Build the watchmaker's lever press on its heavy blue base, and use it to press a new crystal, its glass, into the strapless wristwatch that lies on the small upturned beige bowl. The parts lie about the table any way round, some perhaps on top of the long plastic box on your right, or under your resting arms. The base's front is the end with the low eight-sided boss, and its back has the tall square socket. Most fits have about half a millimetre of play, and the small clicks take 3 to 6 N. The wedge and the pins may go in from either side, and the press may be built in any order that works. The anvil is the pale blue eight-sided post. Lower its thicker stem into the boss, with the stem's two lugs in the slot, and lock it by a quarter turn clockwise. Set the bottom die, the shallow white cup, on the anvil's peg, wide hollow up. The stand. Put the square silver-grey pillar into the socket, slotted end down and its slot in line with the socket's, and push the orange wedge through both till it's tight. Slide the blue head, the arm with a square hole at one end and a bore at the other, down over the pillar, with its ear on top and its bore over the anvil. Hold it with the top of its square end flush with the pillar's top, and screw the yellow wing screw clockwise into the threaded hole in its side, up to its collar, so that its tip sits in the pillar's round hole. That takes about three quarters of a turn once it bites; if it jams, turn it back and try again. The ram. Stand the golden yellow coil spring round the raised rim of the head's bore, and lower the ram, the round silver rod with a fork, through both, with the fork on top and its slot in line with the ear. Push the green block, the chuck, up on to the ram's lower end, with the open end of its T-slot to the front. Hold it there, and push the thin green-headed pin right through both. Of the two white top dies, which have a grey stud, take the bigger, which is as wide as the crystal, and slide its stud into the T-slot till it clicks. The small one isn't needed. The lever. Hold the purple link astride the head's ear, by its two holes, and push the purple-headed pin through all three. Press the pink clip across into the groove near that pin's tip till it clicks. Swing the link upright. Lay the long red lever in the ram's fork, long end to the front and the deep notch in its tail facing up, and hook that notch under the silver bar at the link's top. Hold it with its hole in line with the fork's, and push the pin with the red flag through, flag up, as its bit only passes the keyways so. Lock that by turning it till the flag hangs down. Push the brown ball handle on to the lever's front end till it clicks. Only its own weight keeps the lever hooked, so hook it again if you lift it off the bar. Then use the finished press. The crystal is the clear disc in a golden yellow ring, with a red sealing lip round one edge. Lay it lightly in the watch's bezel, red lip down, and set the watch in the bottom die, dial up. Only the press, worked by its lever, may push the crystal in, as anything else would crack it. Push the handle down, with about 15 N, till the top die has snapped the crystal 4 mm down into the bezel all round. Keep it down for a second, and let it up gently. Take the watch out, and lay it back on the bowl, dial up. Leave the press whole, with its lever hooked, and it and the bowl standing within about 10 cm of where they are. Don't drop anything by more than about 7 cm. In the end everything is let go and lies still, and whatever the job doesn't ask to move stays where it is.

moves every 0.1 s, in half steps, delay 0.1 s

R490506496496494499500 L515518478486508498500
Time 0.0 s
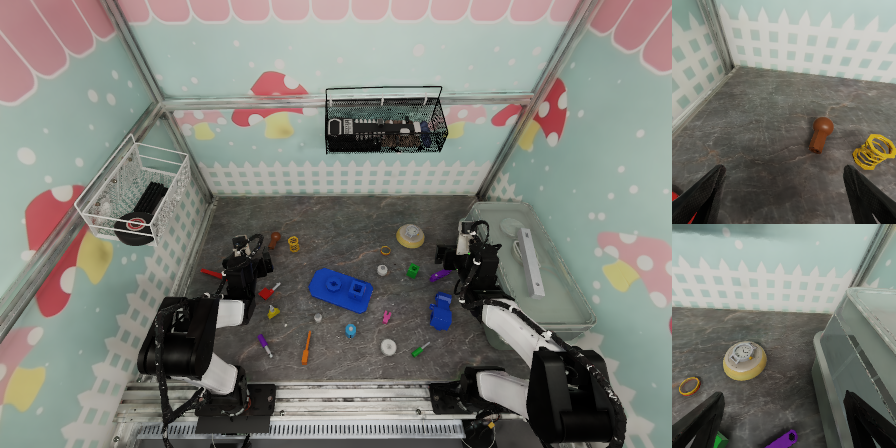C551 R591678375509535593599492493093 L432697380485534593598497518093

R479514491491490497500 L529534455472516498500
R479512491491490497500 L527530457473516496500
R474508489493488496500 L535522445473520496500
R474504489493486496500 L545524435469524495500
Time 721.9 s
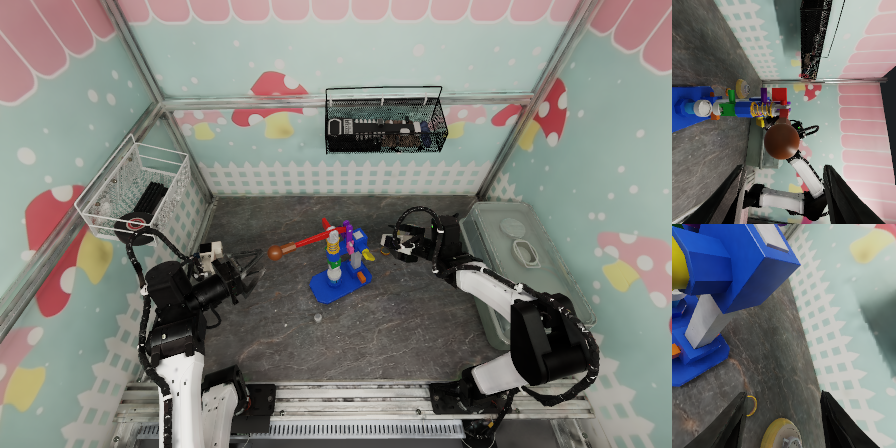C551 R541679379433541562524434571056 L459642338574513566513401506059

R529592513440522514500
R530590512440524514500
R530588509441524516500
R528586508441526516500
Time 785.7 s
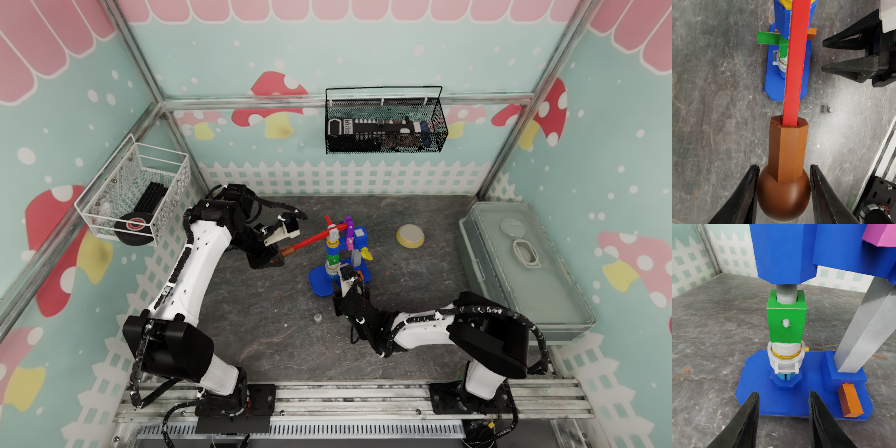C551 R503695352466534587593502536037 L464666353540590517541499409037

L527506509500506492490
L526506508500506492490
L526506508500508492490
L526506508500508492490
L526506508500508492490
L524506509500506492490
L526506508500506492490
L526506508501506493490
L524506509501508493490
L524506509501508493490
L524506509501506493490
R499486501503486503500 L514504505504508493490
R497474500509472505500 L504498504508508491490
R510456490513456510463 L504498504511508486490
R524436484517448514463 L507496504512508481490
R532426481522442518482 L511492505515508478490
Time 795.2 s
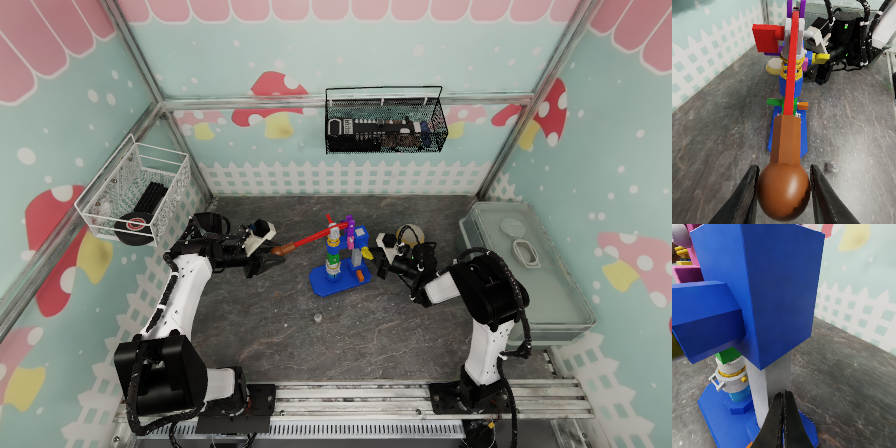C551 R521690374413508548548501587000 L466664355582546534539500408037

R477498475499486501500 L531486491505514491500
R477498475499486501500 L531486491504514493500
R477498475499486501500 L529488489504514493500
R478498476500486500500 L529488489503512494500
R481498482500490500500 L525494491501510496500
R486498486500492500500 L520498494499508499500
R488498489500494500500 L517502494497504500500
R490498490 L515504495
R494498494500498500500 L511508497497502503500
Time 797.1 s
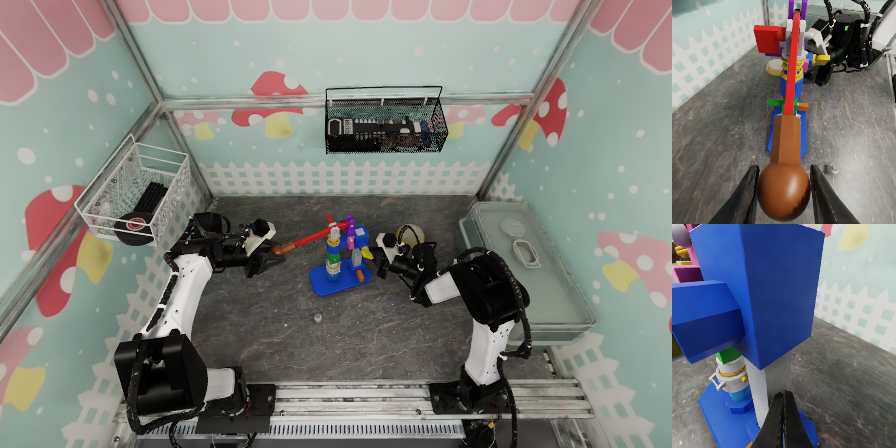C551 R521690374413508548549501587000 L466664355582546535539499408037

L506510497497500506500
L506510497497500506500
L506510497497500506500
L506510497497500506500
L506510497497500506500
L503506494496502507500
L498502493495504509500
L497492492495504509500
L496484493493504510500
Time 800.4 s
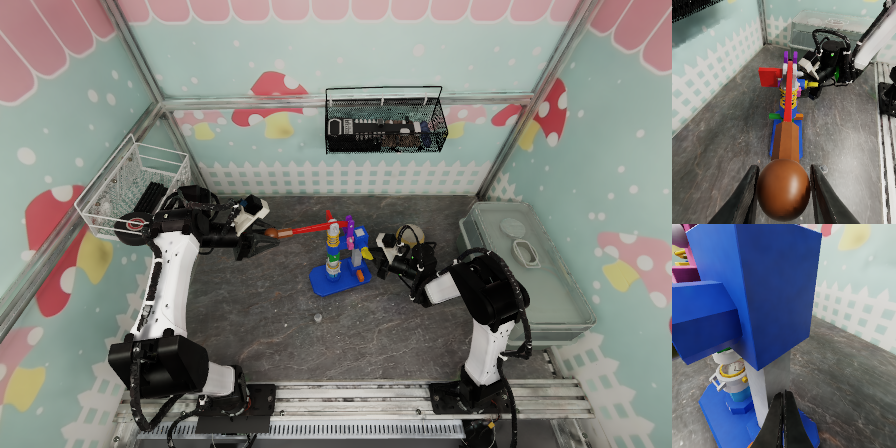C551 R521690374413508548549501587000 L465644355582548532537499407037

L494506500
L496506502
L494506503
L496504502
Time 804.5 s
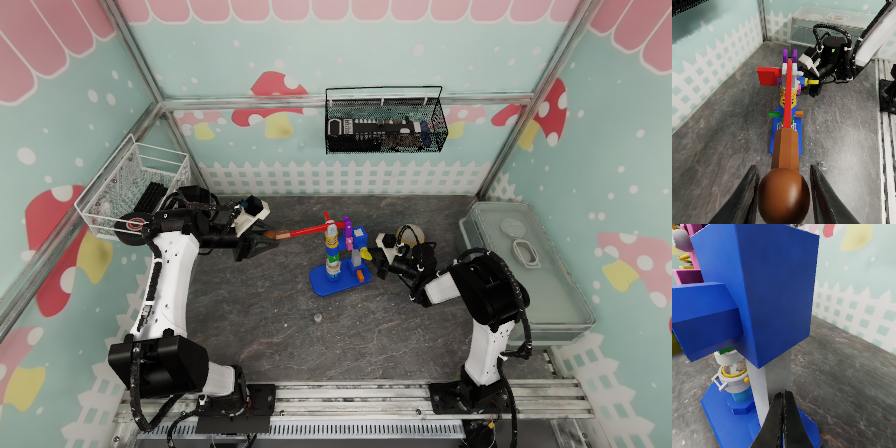C551 R521690374412508548548501588000 L465645355581550532537500407037

R488500489500494500500 L518498504501504496500
R485500483500492500500 L521498501503506494500
R481500479500488500500 L525496499501508493500
R480500478500488500500 L528496497500510492500
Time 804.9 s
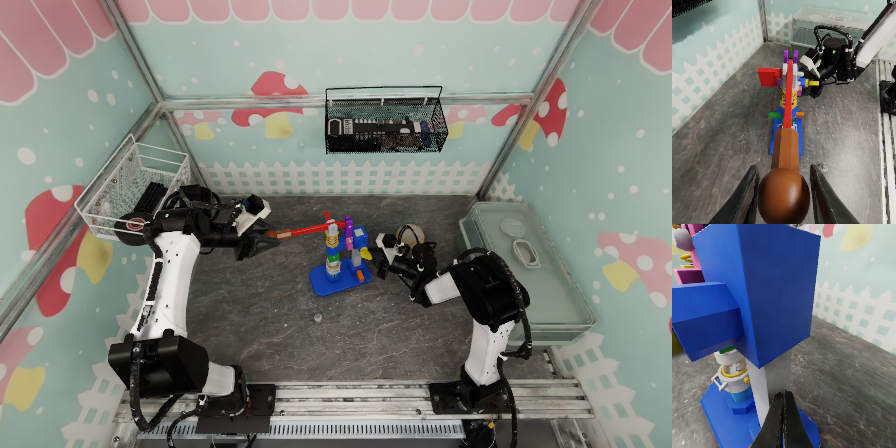C551 R521690374412508548548501588000 L465644355581549532537500407037

R477500475500486500500 L531496496501512490500
R477500475500486500500 L530498495500510492500
R477498475500486500500 L527498495500510492500
R477500475500486500500 L527500495500510492500
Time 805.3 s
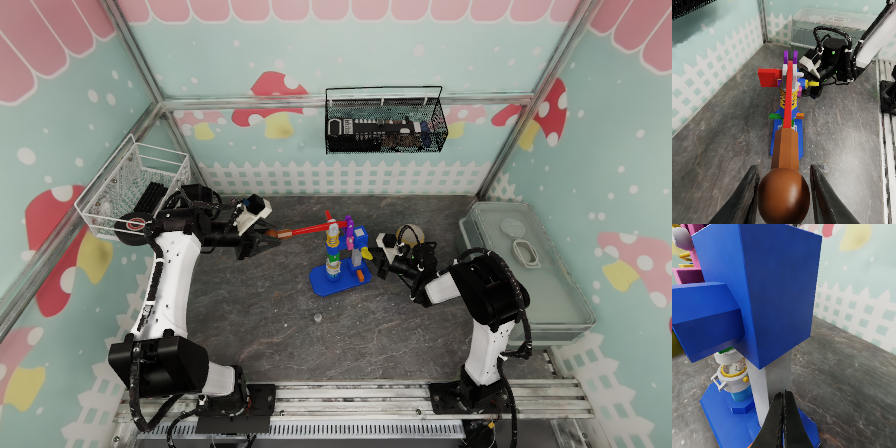C551 R521690374413508548548501588000 L466644355581549532537500407037

R477500475500486500500 L527500495500510492500
R477500475500488500500 L527500495498510493500
R475500477500488500500 L525500494498510493500
R481500482500490500500 L521502495497508494500
R486500486500494500500 L515504495498506496500
R488500492500496500500 L513506495497504497500
R493500496500498500500 L508506497497502497500
R497500500500500500500 L503506497497500500500
L501506499
L503506497
L503506497
L503506497
L503506497
L503506497
L503506497
L501506499
L501506499
L501506499
L503506497
L501506499
L501504499
hold
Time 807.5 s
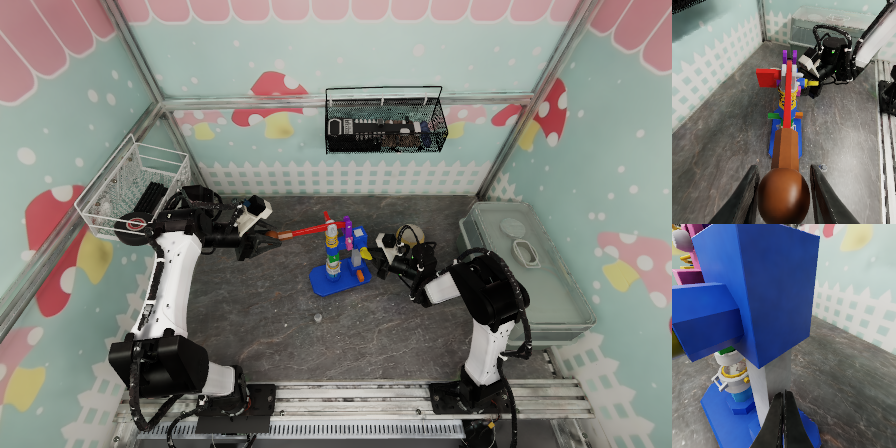C551 R521689374412508548548501588000 L466645355581550531537499407037

hold
hold
R510500498500500500490 L497508503502498504490
R518498492500496500500 L496520504500496508490
R532500495499502499500 L496530504500496511490
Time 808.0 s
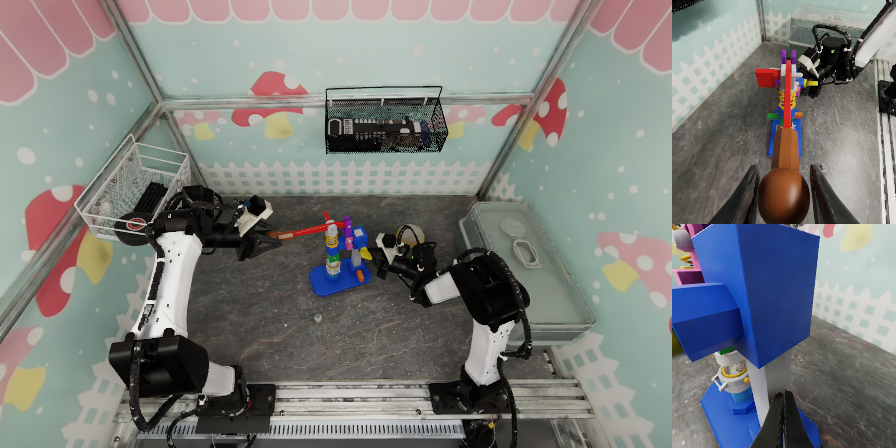C551 R521689374412508548548501588000 L466645355581550531536499407037

R547500497499506499500 L497534503498498514490
R549504483493522496500 L496538504496498516490
R546510472488538492500 L496544504495496517490
R533514462483552489540 L496552504492496517490
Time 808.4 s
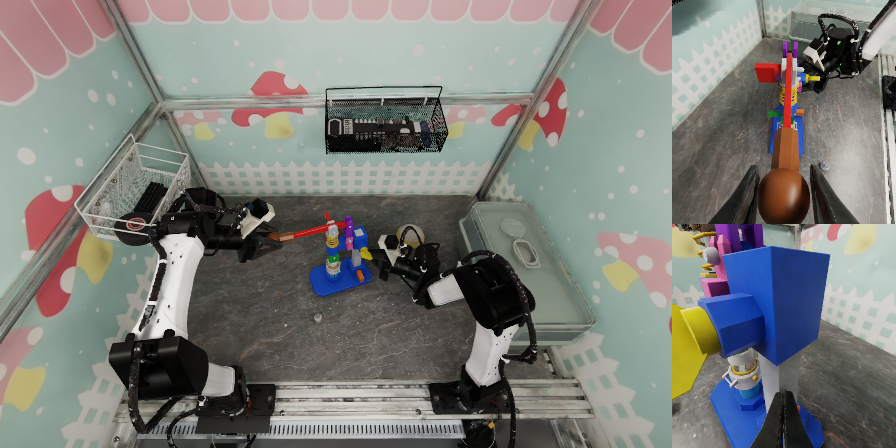C551 R522688370412508547547501588000 L467648355580551531536501407037

R517518461480560486540 L494554503491496519490
R515526470478562485531 L494552503492496520490
R524536481474566484506 L494552503492496520490
R530542495474568484500 L494550503492496517490
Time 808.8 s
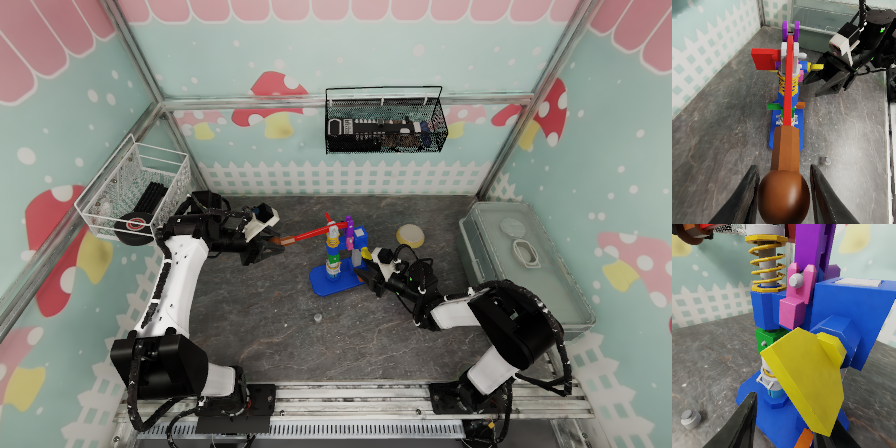C551 R517684358418511556556501583040 L467653355578555530536500407037

R532544498474570481500 L494546503493496516490
R533548503476570482500 L496540502493498516490
R536546512477570481500 L497536503495498514490
R529540525481572482500 L497534503493498513490
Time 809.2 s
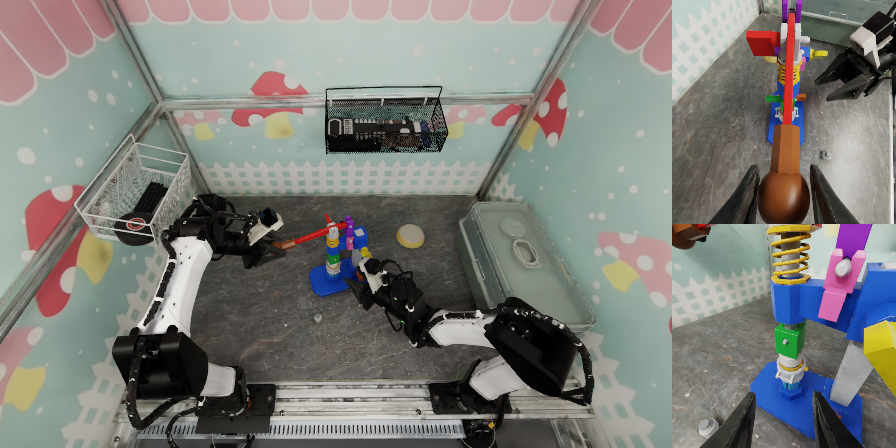C551 R511686350431522569572504569043 L467658355575560529537500407037

R523530533483572483500 L497536503493498513490
R516534538486566486500 L497536503493498513490
R519550541487558485500 L497536503493498510490
R526558539490550485500 L497534503493498510490
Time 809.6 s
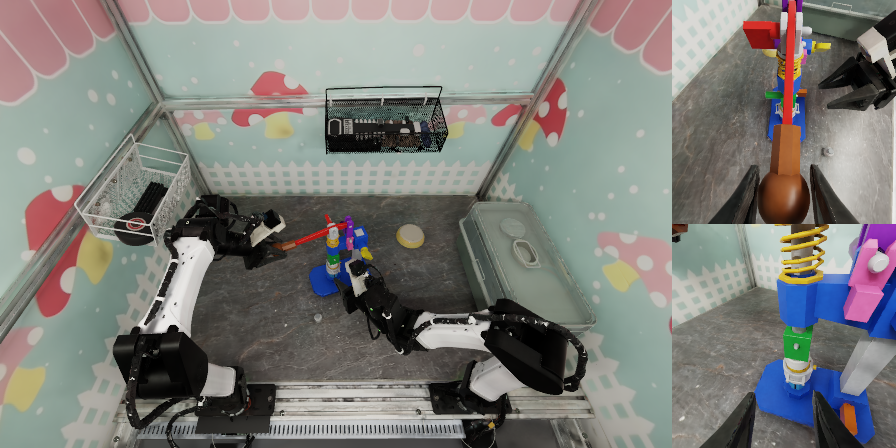C551 R504685350447528580584506554043 L467660355573562529537501407037

R530554532493538487500 L499534501492498509490
R530542526496530490500 L500534500492498509490
R529534522497524492500 L500532500492498509490
R526532522498522493500 L500532500492498506490
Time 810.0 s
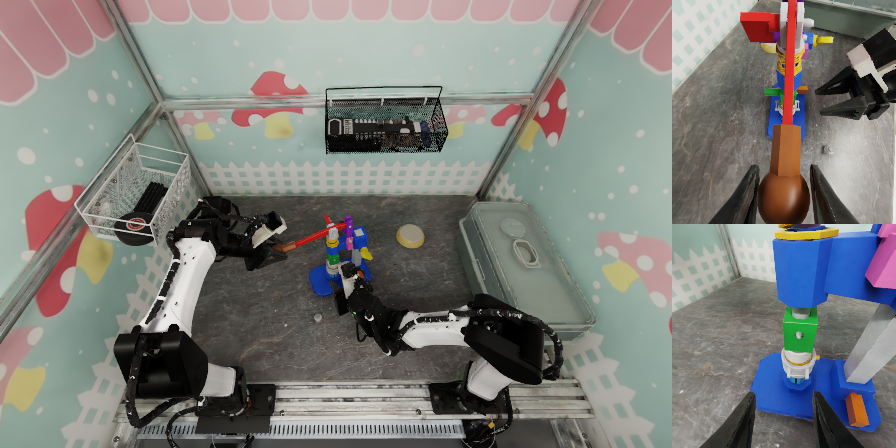C551 R502691350456533583589505546043 L467662355572564529537500407037

R525530521500520492500 L500530500492500506490
R527528523500520492500 L499528499492500506490
R532520525501518493500 L500530497490500507490
R535514527500520494500 L501536496487500507490
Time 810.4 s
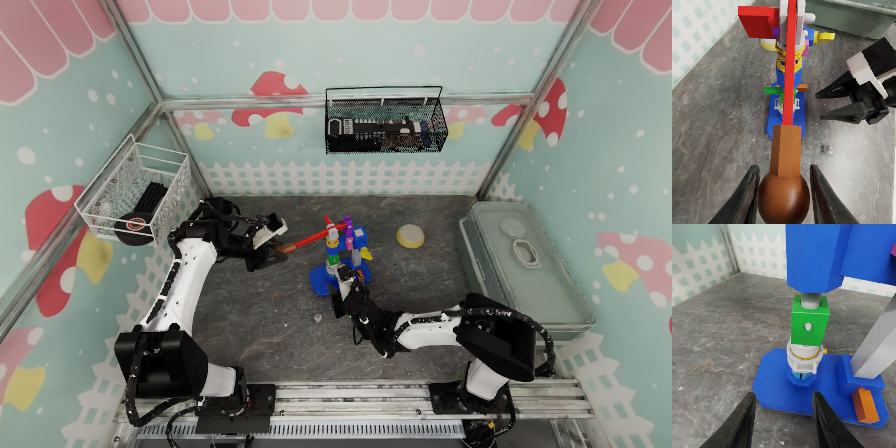C551 R500693350456535583589504545043 L467663355571564528537500407037

R536514529500520494500 L500536494487500507490
R535514527500518494500 L501534496487500507490
R537516527501518493500 L501530496489500506490
R533518520501516493500 L501530496489500506490
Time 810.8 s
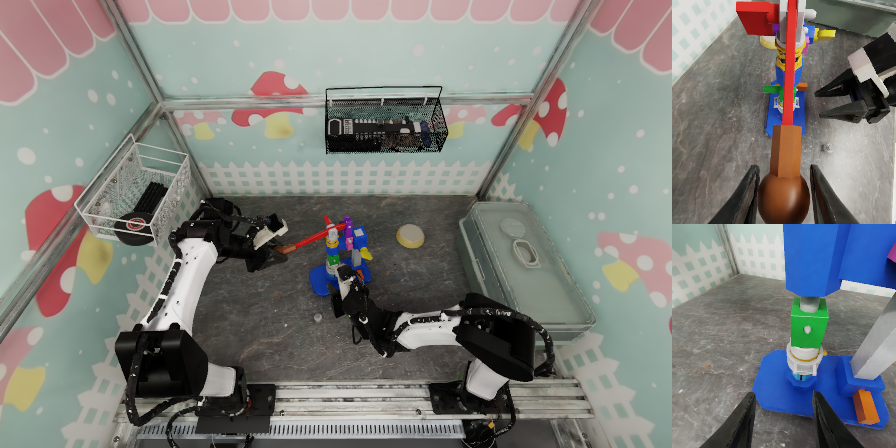C551 R500693350457534584590504544043 L467664355571565528537499407037

R527516518500514494500 L501530496489500506490
R520510511500508497500 L501530496489500506490
R511506505 L500528497490500504490
R506504500 L501526496490500504490
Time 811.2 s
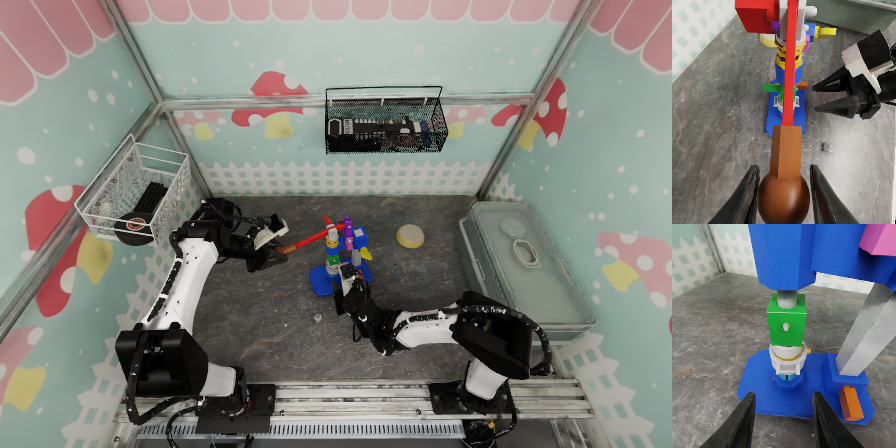C551 R503694353464535586592502538043 L467664355570566527537499407037

R503504497 L501524496490500504490
R501504496 L501524496490500504490
R500504497 L501524496490500504490
L501524496492500503490
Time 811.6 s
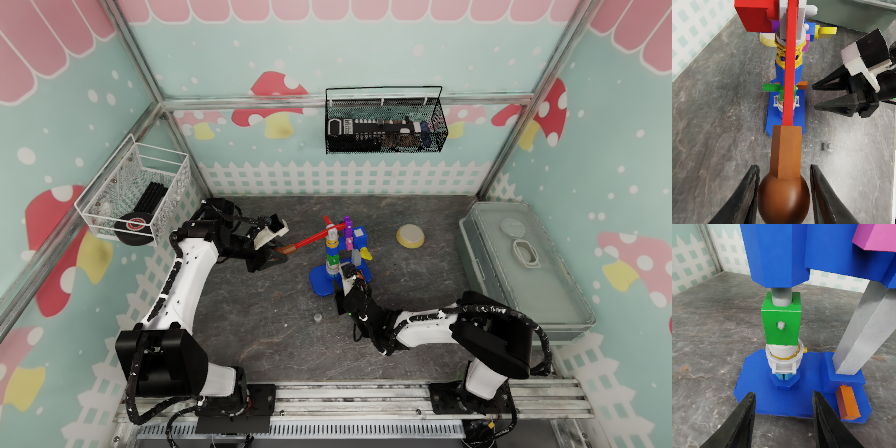C551 R504695353464535587593502538043 L467664355570566527537499407037

L501524496492500503490
L501524496492500503490
L501522496492500503490
L501522496492500503490
L501522496492500503490
L501522496492500503490
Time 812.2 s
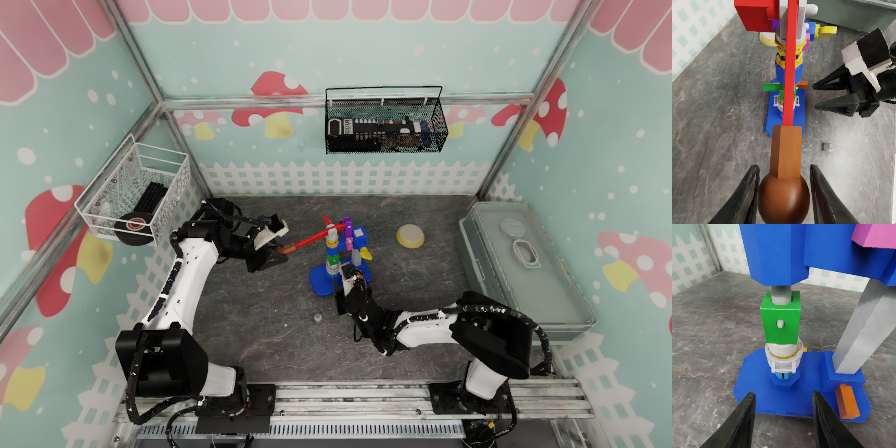C551 R504695353464535587593502538043 L467664355570566527537499407037

L501522496492500503490
L501522496492500503490
L501522496492500503490
L501522496492500503490
L501522496492500503490
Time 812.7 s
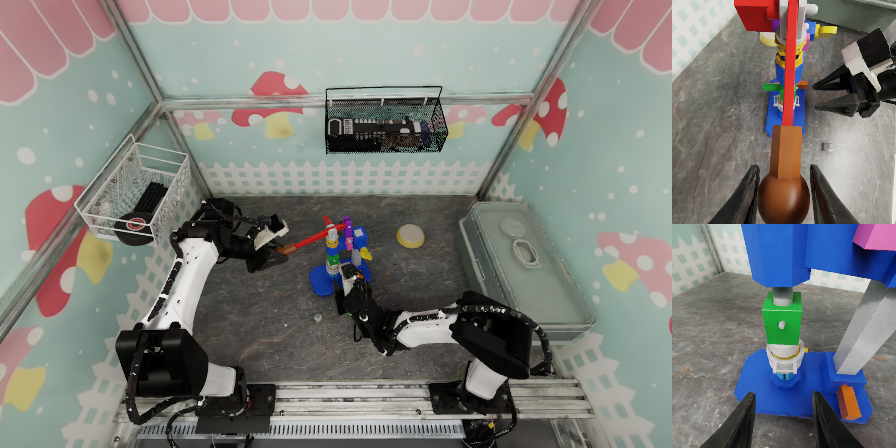C551 R504695353464535586592502538043 L467665355570566527537499407037

L501522496492500503490
L501524496490500504490
L501524493490500504490
L501524496490500504490
L501524496492500503490
L503516497493500502490
L503508500497500500490
L501500499500500497490
L501492499501500496490
L500482497503502494490
L498472496504502490490
L497460494504502487490
L497450494505502486490
L500440494508502483490
L498434496508502480490
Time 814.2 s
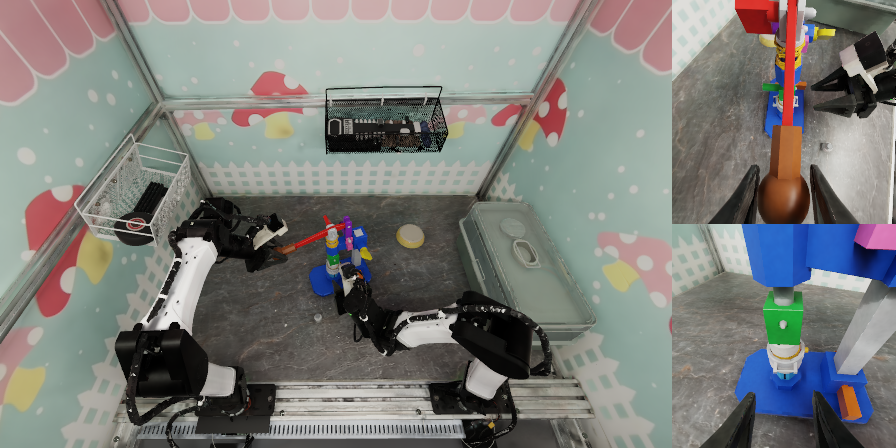C551 R504695353463535586592502538043 L467663355571565527537498407037

L500428497509502479490
L501424499511502477490
L501424499512502476490
L503426500512502476490
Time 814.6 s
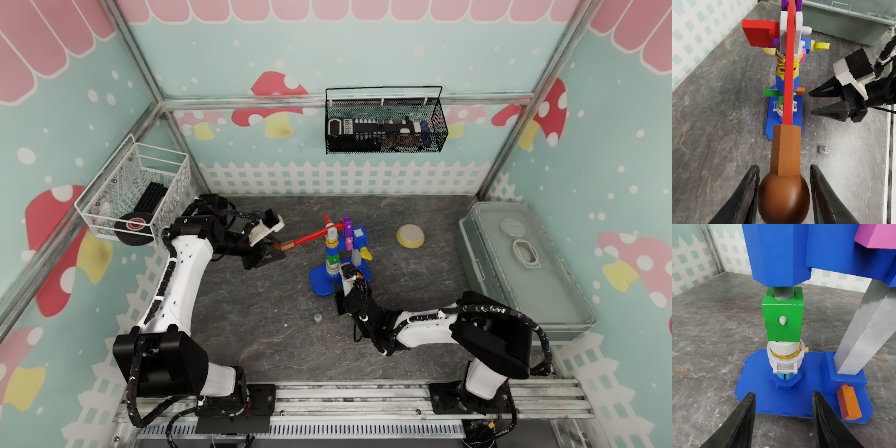C551 R504695353463535586592502538043 L467658355573563528538497407037

L504428501514502477490
L504430501512502478490
L506432503512502478490
L506430503512502478490
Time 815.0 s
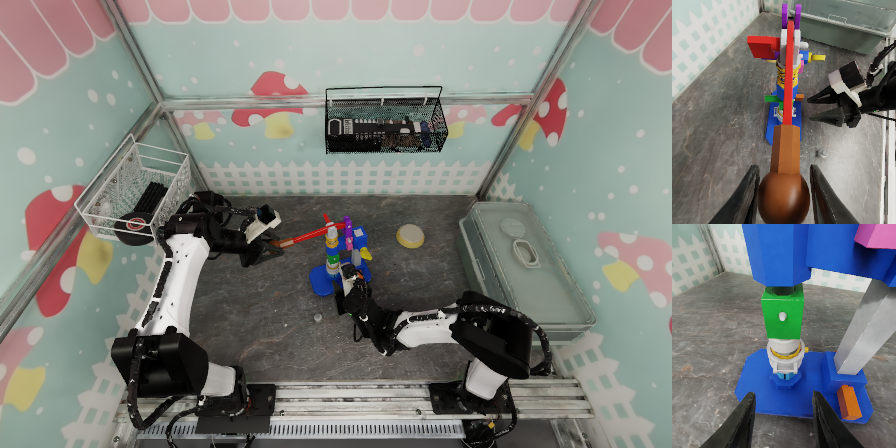C551 R504695353463535586592502538043 L466654354575560529538497407037

L507432504514502477490
L507432504514502477490
L507438504514502480490
L507442504512502481490
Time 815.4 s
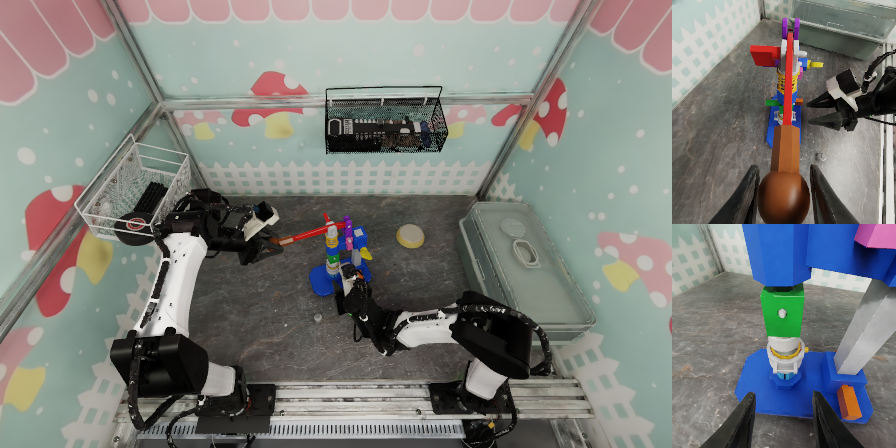C551 R504695353463535586592502538043 L466652355576558529538497408037

L507446504512502481490
L507448504512504481490
L506450503511504483522
L506450503512504484522
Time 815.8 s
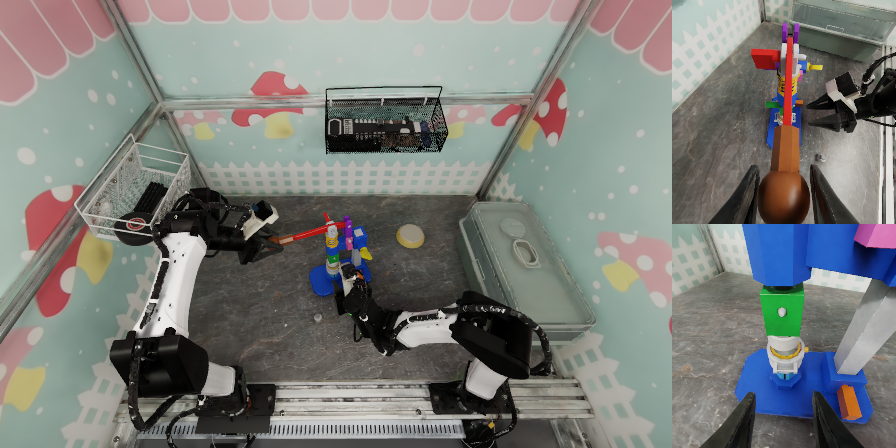C551 R504695353463535586592502538043 L466650355577557530538497407039

L506460500510502487516
L501482496504502493500
L496492493
L490496488500502500500
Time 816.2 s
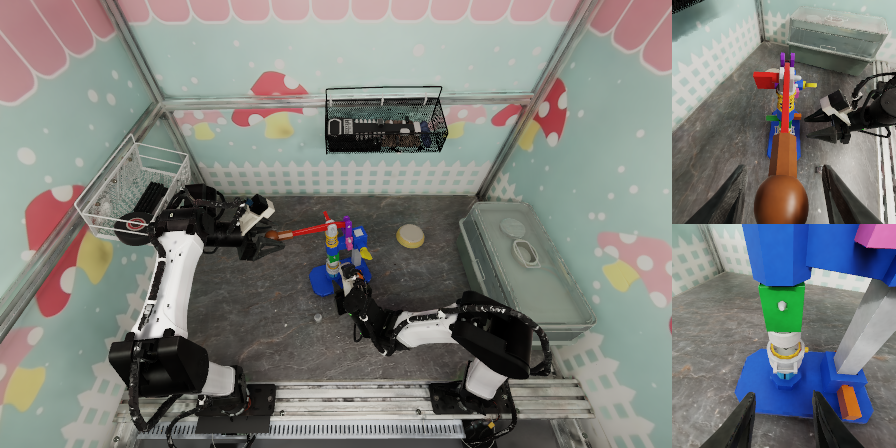C551 R504695353463535586592502538043 L467644355581549531536498407057

L480492478
L472488471499504504500
L460480467497504506500
L452476463496506504500
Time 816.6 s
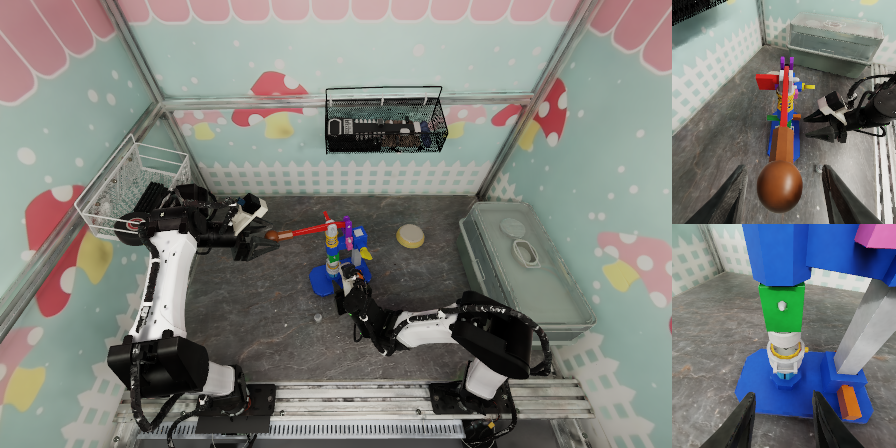C551 R504695353463535586592502538043 L464641353582548532537499407057

L460486470494504503500
L474498472494504503500
L488504478494504503500
L488504486494502503500
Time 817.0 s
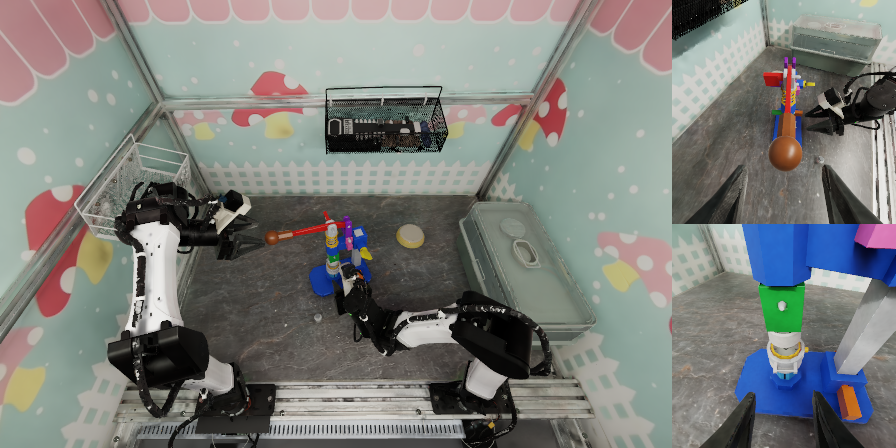C551 R504695353463535586592502538043 L457637351581548533537500407057

L484500493
L484502496496500504500
L490504496
L494506494494504503500
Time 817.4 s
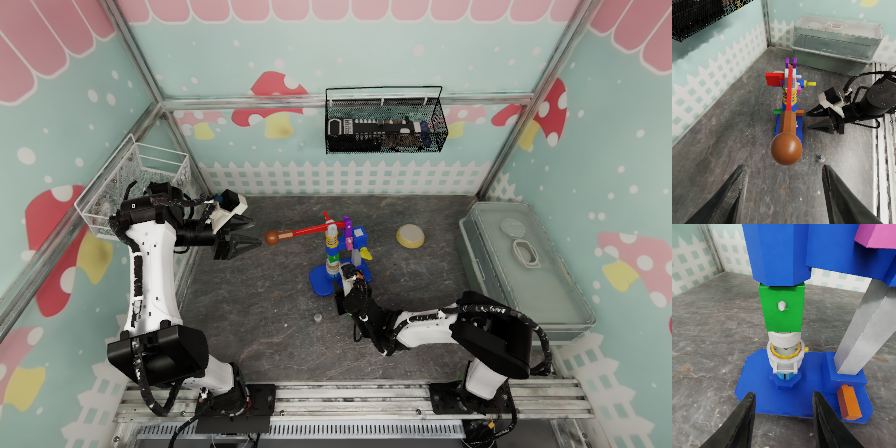C551 R504695353463535586592502538043 L456636351581548534538502408057

L496510493494504503500
L496510493494504503500
L497510494494504503500
L497508494494502503500
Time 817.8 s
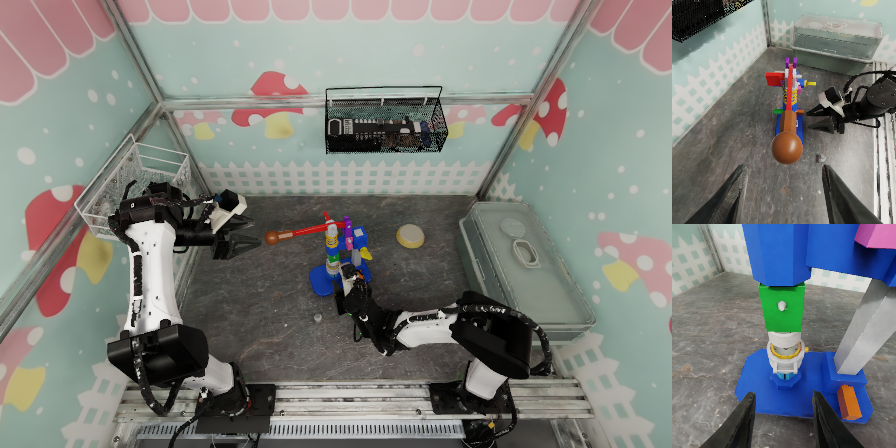C551 R504695353463535586592502538043 L455636351581548534538502408057

L497508494493502502500
L497508494493502502500
L497506494493502502500
L498506493493502502500
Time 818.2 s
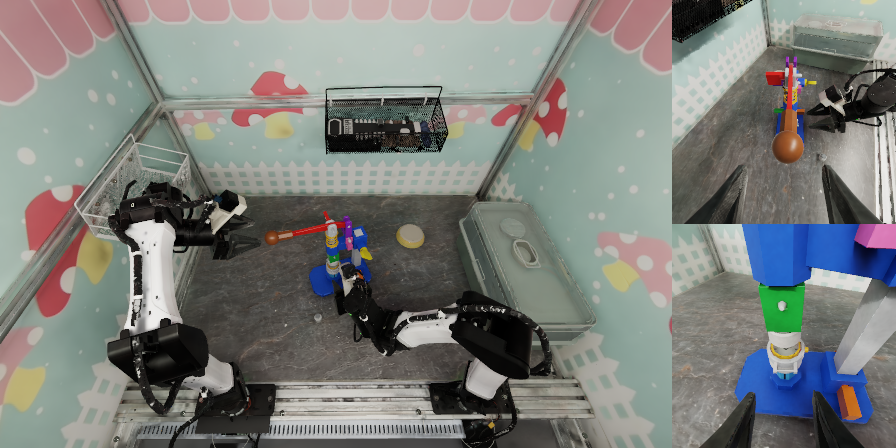C551 R504695353463535586592502538043 L455636352581548534538503407057

L498504493494502500500
L500502492493502499500
L501502493493502499500
L501500493493502499500
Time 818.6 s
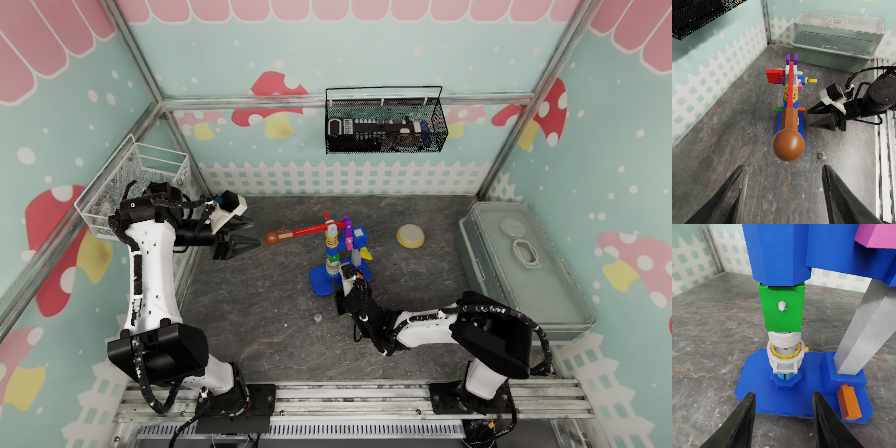C551 R504695353463535586592502538043 L455637352580549534538503407057

L501500493493502499500
L501500493493502499500
L501500493494502497500
L501500493494502497500
R495504511 L503500494496500499500
R488506524 L503500494
R488504524 L503500494
R482494530 L503500494
R479486527504500507500 L503500494
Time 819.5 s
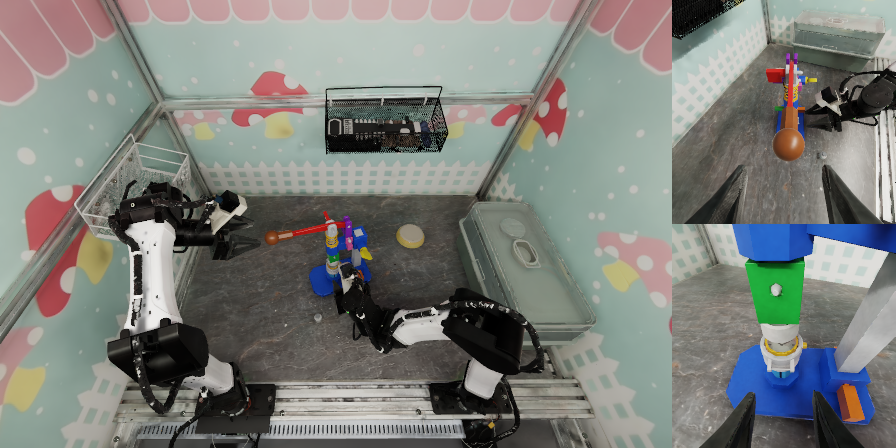C551 R504699355465537586593500537043 L455637352580549534538503407057

R479486527506500506500 L503500494
R482488524504500504500 L503500494
R484486523503500506500 L503500494
R482486522503498506500 L503500494
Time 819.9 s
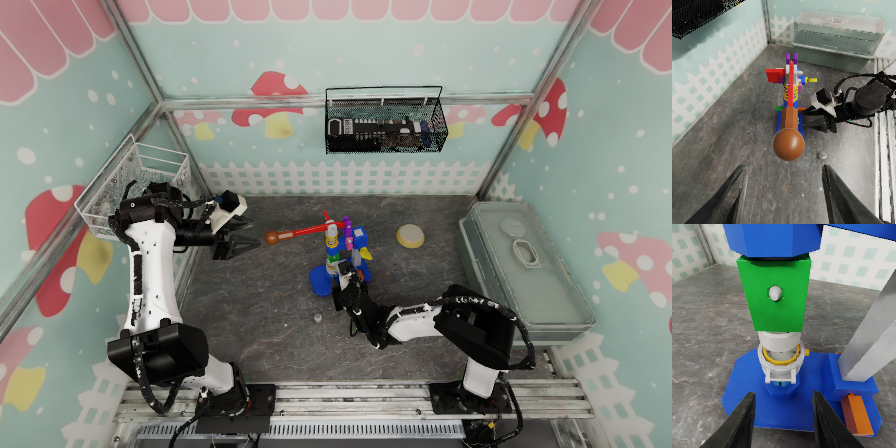C551 R503700357466537587593500537043 L455637352580549534538503407057

R484486520503498506500 L503500494
R485490519503498506500 L501500493
R485488522503498506500 L500500494
R486486517503498506500 L500500494
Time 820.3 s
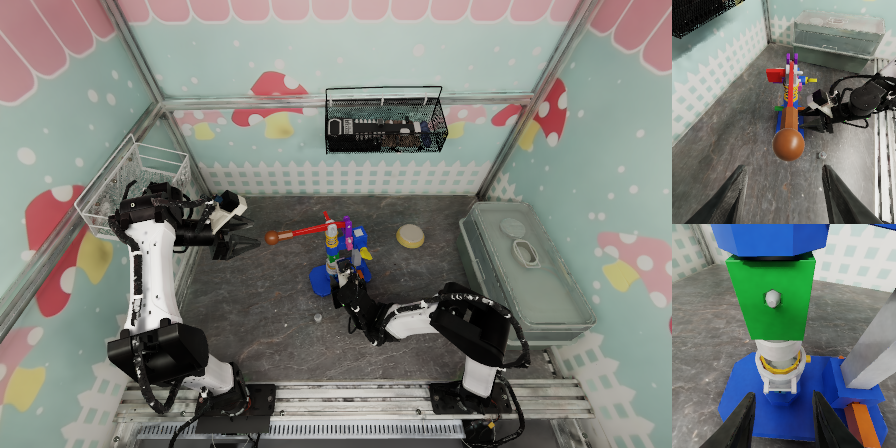C551 R502700359466537587593500536043 L455637352580549534538502408057

R486482514504498507500 L503500494
R488482510504498507500 L503500494
R487482507504498504500 L503500494
R489482509504498504500 L501500493
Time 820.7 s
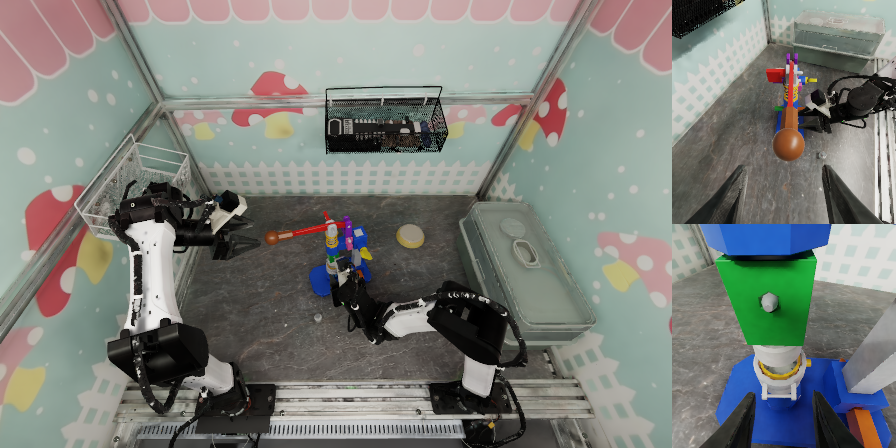C551 R502701361466537587593500536043 L455637352580549534538502408057

R489482509504498504500 L501500493
R490484507 L503500494
R494490506 L503502494
R499496501 L503500494
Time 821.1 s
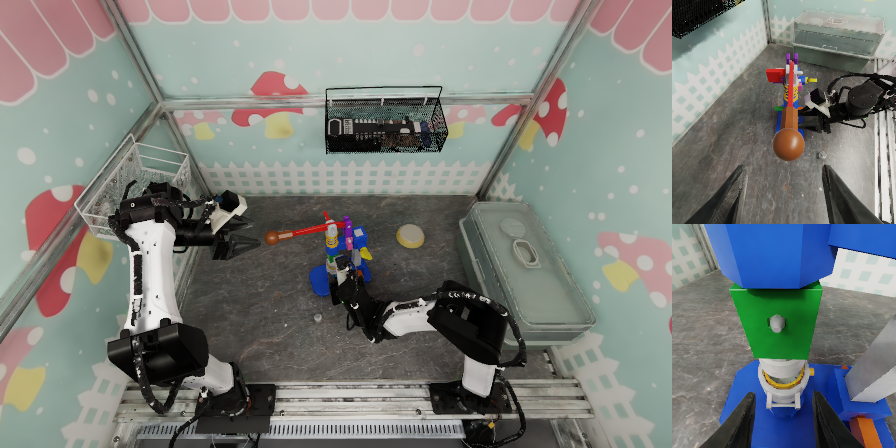C551 R500699361465535587593501537043 L455637352580549534538502408057

L500500494
L500502494
L503502494
L503502494
R500502500500502500470 L503502494
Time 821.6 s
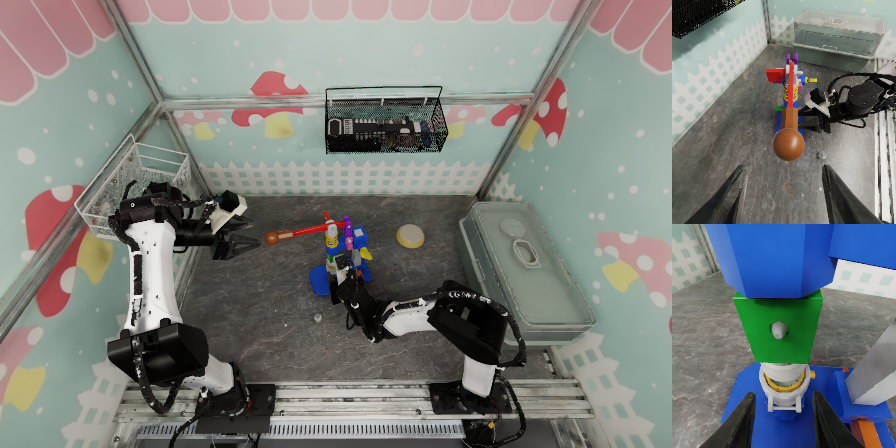C551 R500698362465534587593501537043 L455637352580549534538502408057

R500502500500502500470 L500500494
R500502500500502500482 L503500494
R500502500500500500489 L503502494
R500502500500500500489 L503502494
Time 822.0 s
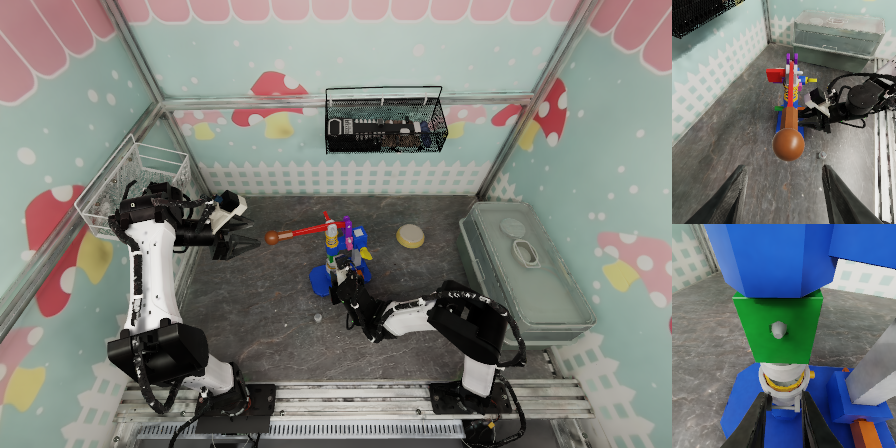C551 R500698362465534587593502537025 L455637352580549534538502408057

R500502500500500500489 L500502494
L500500494
L501500496
L503500494
L503500494
L501500496
L501500496
L501500496
L501500496
L501500496
L501500496
L501500496
L501500496
L501500496
R501500499 L501500496
R501498499 L501500496
R501496499 L501500496
R501492499 L501500496
R501490499 L501500496
R501488499 L501500496
R501484499 L501500496
R499482499 L501500496
R500482497 L501500496
R501482499 L501500496
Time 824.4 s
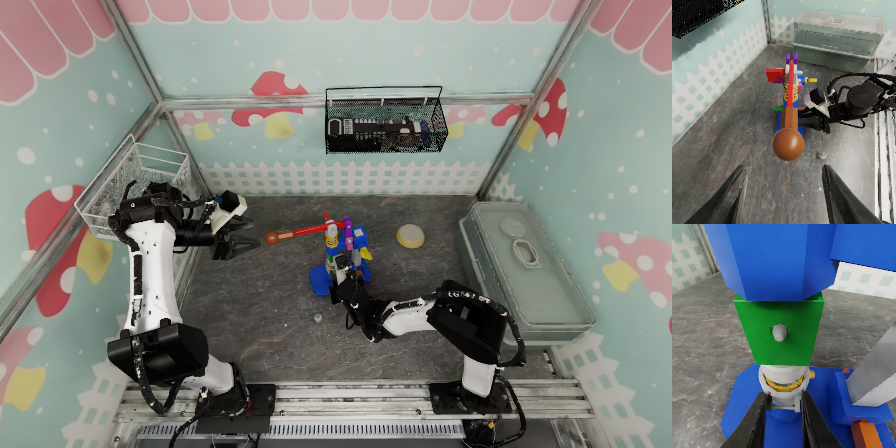C551 R500698362465534587593501537025 L455637351580549534538502408057

R501482499 L501500496
R501482499 L501502496
R501482499 L501502496
R501482499 L501502496
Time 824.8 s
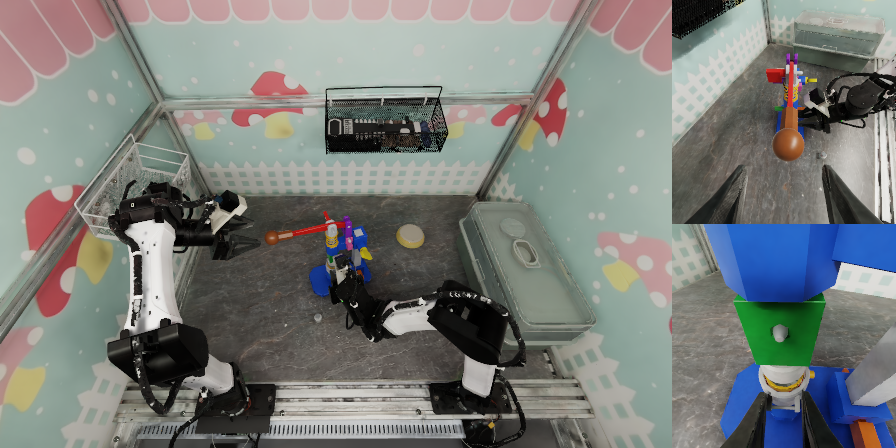C551 R500698362465535587593501537025 L455637352580549534538503408057

R499482499 L501502496
R497484500 L501502496
R496486502503500506490 L501502496
R496488502 L501502496
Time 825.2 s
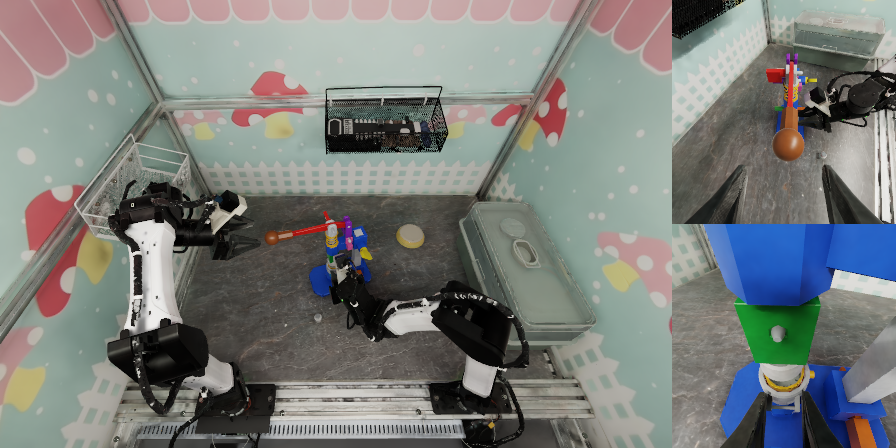C551 R501698361466536587593500537025 L455637352580549534538503408057

R496488502 L501502496
R496490502 L501502496
R496490502 L501502496
R496492502 L501502496
R496494502 L501502496
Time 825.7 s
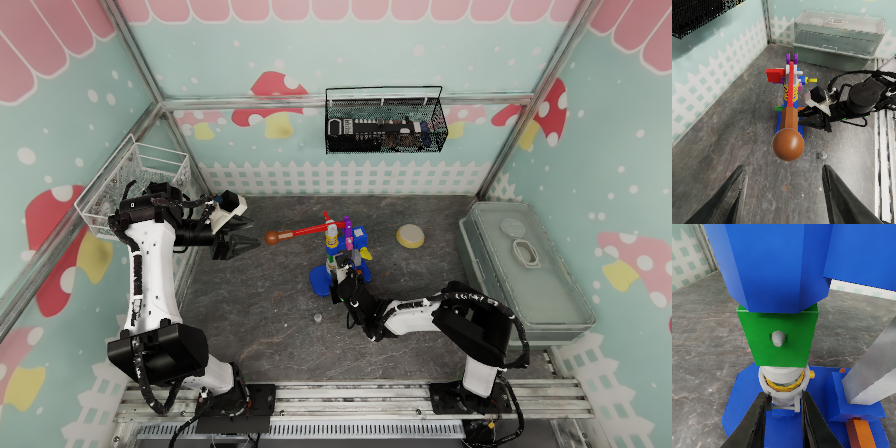C551 R501697361465536587593501537025 L455637352580549534538503408057

R497496500 L501502496
L501502496
L501502496
L501502496
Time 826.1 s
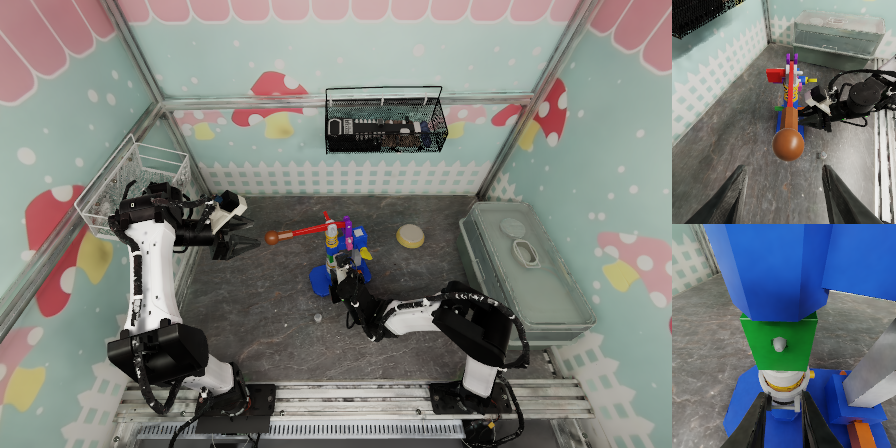C551 R500696362465534587593501537025 L455637352580549534538503408057

L501502496
L501502496
R503500497 L498500496500492497500
R504500493 L496498496501482496500
R505500489 L494496489503478497500
R508502486 L487486493514474500500
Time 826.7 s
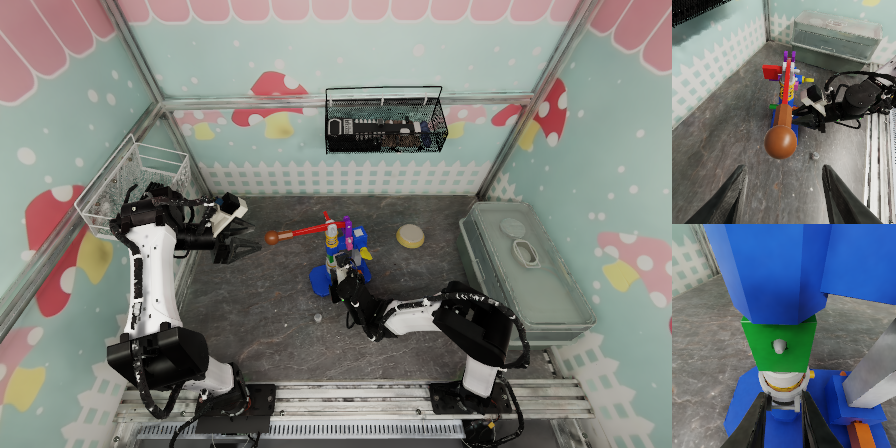C551 R500696362465534587593502537025 L456638348580550533541494409057

R512506481 L480482506524474504500
R516512480 L478486518527474506500
R519512477 L474484527531474508500
R521512475 L472482532533474509500
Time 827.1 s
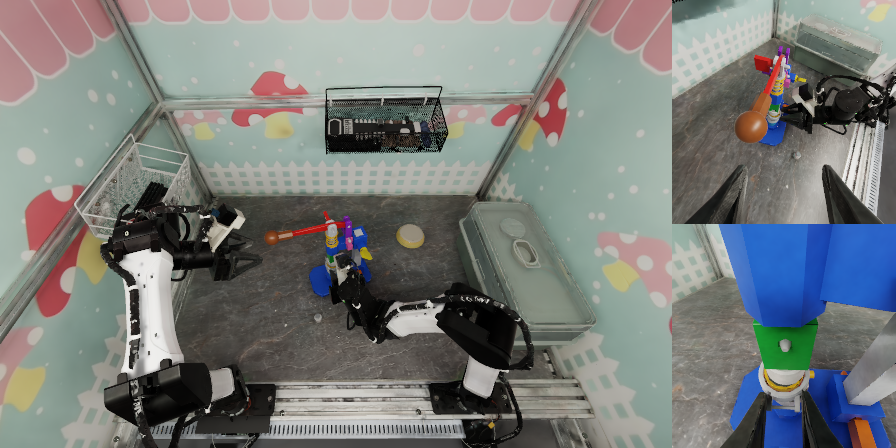C551 R500694360463533587592503538025 L457638340578550538551485416057

R523512473498504496490 L471480533536478512500
R523514473498504496490 L472478532538480512500
R526514473498506496490 L474478542540486513500
R525514474498506496490 L476480549539492515500
